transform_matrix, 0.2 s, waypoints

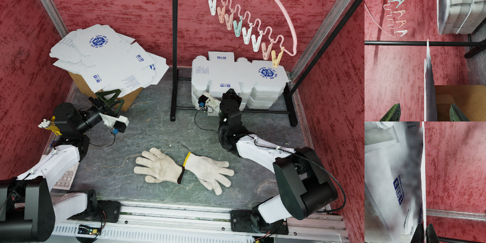R 432 -188 208, 98 -17 -14, 14 -1 99, 2. L 350 222 246, 78 -63 -1, -2 0 -100, 53. Camera -88 -23 853, 50 2 -86, 6 -100 1
right matrix: 0.168 0.143 0.975 0.432 0.986 -0.007 -0.168 -0.188 -0.017 0.990 -0.142 0.208; gripper: 0.002
left matrix: -0.630 -0.016 0.776 0.350 -0.777 0.000 -0.630 0.222 0.011 -1.000 -0.012 0.246; gripper: 0.053

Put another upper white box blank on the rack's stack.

right matrix: 0.167 0.129 0.978 0.436 0.986 -0.024 -0.165 -0.188 0.002 0.991 -0.131 0.212; gripper: 0.000
left matrix: -0.630 -0.003 0.777 0.350 -0.777 0.004 -0.630 0.221 -0.002 -1.000 -0.005 0.249; gripper: 0.054
